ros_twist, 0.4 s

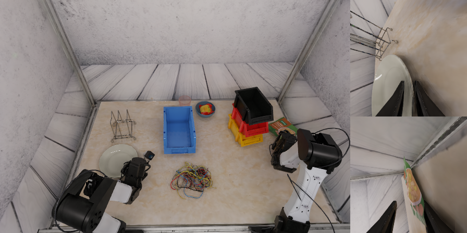R 450 -490 31, 80 -52 -30, -25 17 -95, 51. L 308 271 25, 80 18 -57, -31 -69 -65, 19. Camera -140 88 867, 66 -1 -75, -2 -100 0

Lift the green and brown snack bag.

right_twist: {linear: {x: 0.001, y: 0.004, z: 0.000}, angular: {x: 0.02, y: 0.01, z: 0.02}}
right_gripper: {position: 0.000}
left_twist: {linear: {x: -0.025, y: -0.005, z: 0.017}, angular: {x: 0.01, y: 0.00, z: 0.00}}
left_gripper: {position: 0.020}
